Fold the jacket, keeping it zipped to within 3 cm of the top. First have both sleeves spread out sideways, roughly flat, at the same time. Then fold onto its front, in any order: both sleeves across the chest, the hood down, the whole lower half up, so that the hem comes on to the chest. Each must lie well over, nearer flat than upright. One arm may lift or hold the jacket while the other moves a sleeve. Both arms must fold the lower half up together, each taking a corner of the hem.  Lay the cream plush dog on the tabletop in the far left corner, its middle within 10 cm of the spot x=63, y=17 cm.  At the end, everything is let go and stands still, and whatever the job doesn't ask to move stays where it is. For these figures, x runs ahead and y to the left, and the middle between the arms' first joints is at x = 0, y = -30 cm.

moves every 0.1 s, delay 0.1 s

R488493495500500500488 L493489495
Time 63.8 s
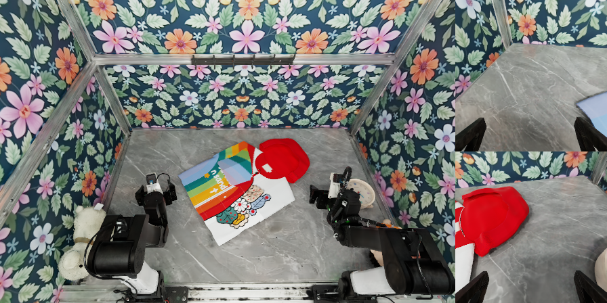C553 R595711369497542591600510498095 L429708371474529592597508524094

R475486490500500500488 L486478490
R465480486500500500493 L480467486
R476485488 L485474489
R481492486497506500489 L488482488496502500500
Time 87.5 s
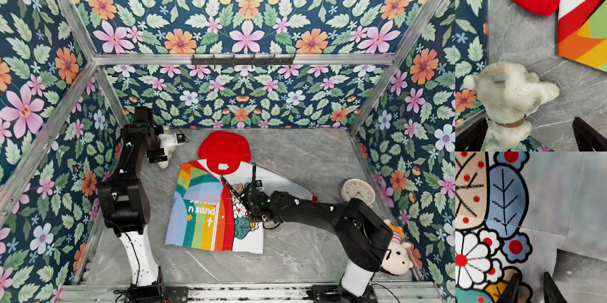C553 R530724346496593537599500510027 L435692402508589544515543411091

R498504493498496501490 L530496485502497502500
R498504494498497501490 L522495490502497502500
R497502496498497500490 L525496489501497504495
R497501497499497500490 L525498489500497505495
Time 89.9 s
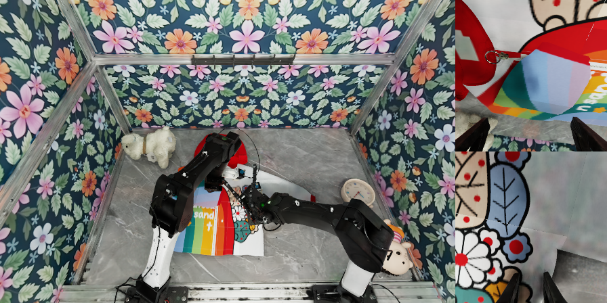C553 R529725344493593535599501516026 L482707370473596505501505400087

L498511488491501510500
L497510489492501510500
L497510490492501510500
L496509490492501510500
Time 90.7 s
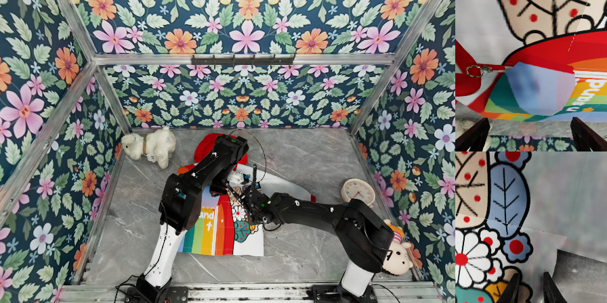C553 R529725344493593535599501516026 L485709367468595498500498400087

L492506495496501507500
L492506495496501507500
L493505496496501506500
L495504497497501504500
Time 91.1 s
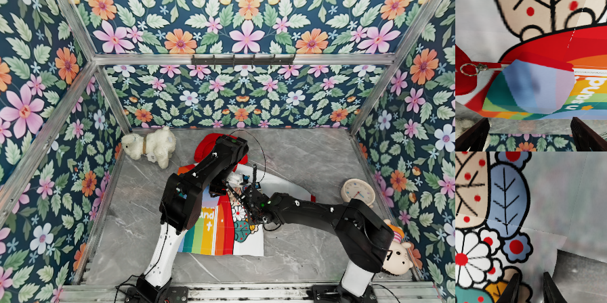C553 R529725344493593535599501516026 L484710366466594497500497400087

L498501499
hold
hold
hold
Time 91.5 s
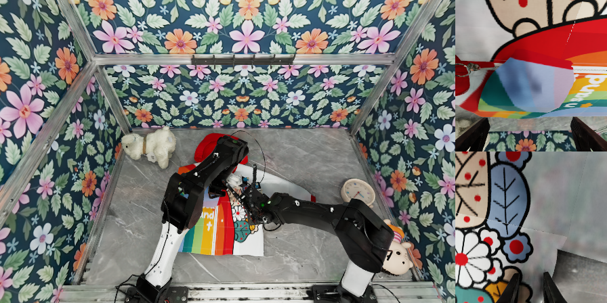C553 R529725344493593535599501516026 L483711365462592495500494400087

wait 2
L503511502500501500500
L505519504500503500500
L506524505500503500500
L505527505
L504525504
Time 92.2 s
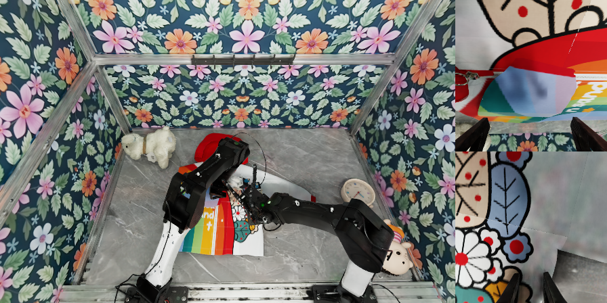C553 R529725344493593535599501516026 L484713366462592495499494400087

L503522504
L502518503
L502516503
L501515502
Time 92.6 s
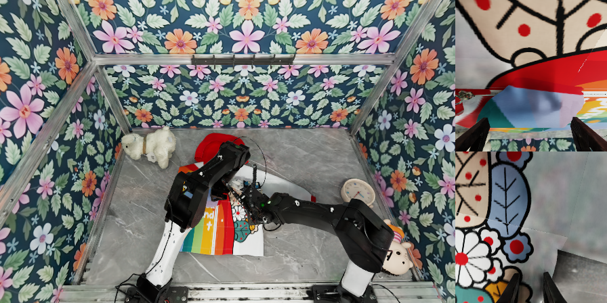C553 R529725344493593535599501516026 L485719366462592495498494400087

L501516502
L500516501
L500515501
L500512500
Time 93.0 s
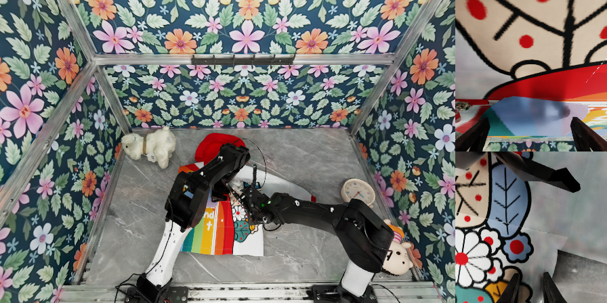C553 R529725344493593535599501516026 L485722367462592496498494400087

L500509501
L500508500
L500508500
L500508500
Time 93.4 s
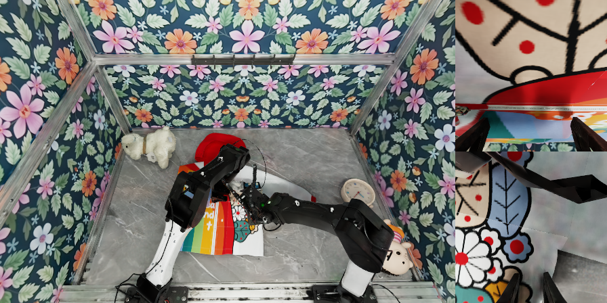C553 R529725344493593535599501516026 L485723367462592496498495400087

L499507500
L498506500
L498504499
L499503499
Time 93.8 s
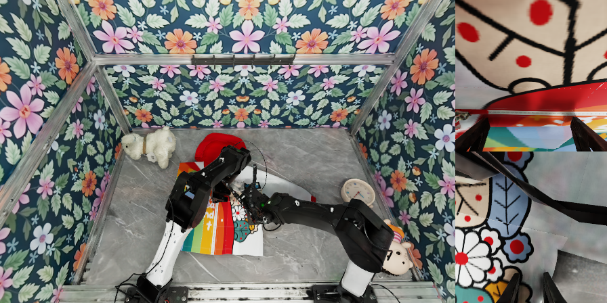C553 R529725344493593535599502516026 L486724367462592497496496400087

L499503499
L499503499499501500460
L499503498499501500460
L499503499499500499460
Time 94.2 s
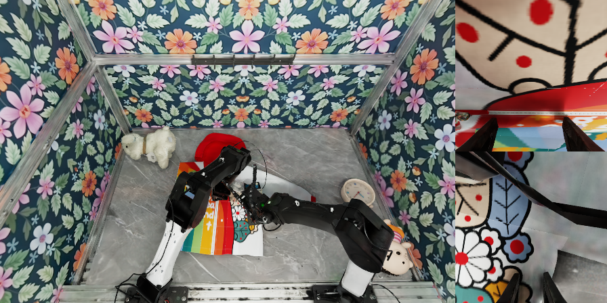C553 R529725344493593535599502516026 L486724367461592498496496400068

L499503498499500500460
L499503498499500500460
L499503498499500500460
L499503498
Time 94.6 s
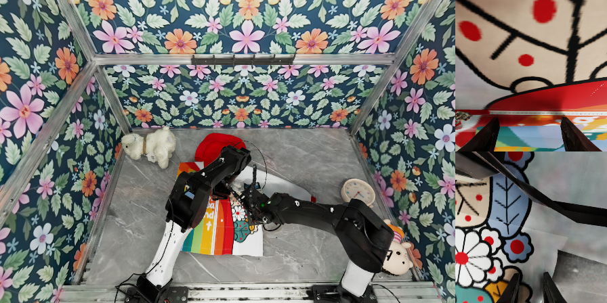C553 R529725344493594535599502516026 L486724367461592498495496400066

L499503498
L499503498
L499503498
L499503498
L499503498
L499503498
L499503498
R505500504501499500490 L497489499499498492490
R510500506501497500490 L495474499499497485490
R510499506501497500490 L495472499499497484490
R514499509501496499490 L492458500499497481490
R518499510500496499490 L492449500501497479490
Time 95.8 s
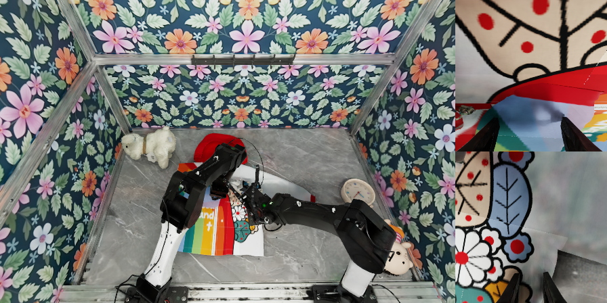C553 R529725344491593535598503519026 L485721367472596495497494400066

R515500508499496499490 L493455498501497483490
R516501506498496499490 L491454494500497482490
R517501506498496499490 L489456493500497481490
R518500508499495500490 L487458491500496477490
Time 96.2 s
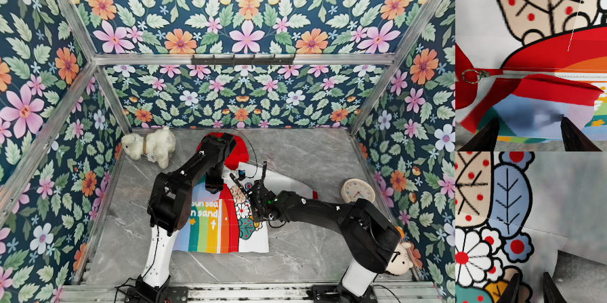C553 R533725347490593536598502522026 L485712369492600496500496400066

R521501509499494500490 L485456490501495476490
R522500510499494499490 L485458490501495475490
R523500511500494499490 L486461491502495476490
R523499512500494499490 L486467490502496476490
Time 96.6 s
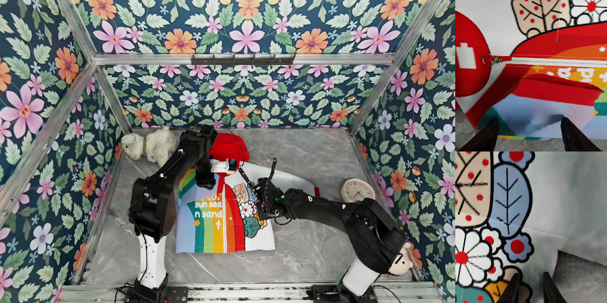C553 R537725349487593534596503527026 L483702368519598499505498400066

R523499512500494499490 L487470488502496476490
R523499512500495499490 L485473487502495476490
R524499512501495498490 L484475487503495476490
R525499512501495498490 L484479486503495476490
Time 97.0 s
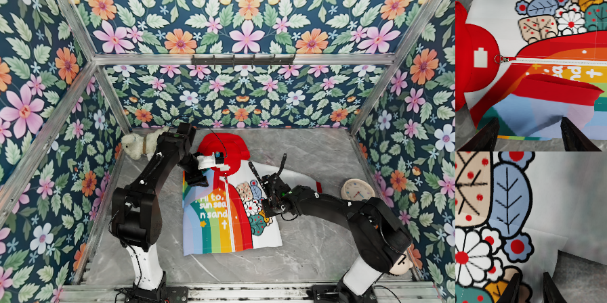C553 R542725352485593532594504533026 L480694366544590503511498401066

R525499513501495498490 L483482486504495476490
R525499513501496498490 L482485485504495477490
R525499513501496499490 L482488485504495477490
R526499513501496499490 L481491485504495478490
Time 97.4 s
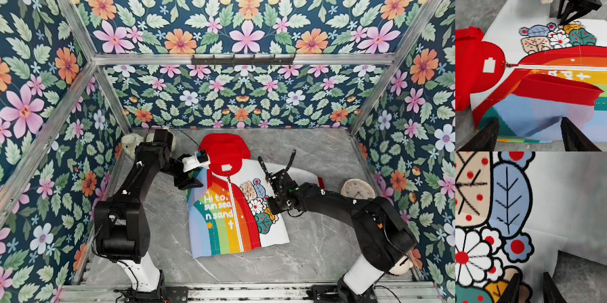C553 R547725355483593531592504539026 L476689363568573511516500401066

R526499514501496499490 L480495485504495478490
R525499514501497499490 L478499484505495479490
R524499514501497499490 L477503484505495480490
R522499513501497500490 L478507485505496482490
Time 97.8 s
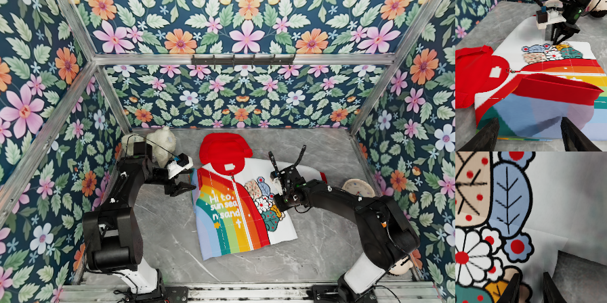C553 R553725358482594530589503545026 L470686359585550519521501402066

R518499512 L481510487504497485490
R513499511500498501490 L485511489504498488490
R509499508 L490510492502499494490
R507499508 L490510493502500497490
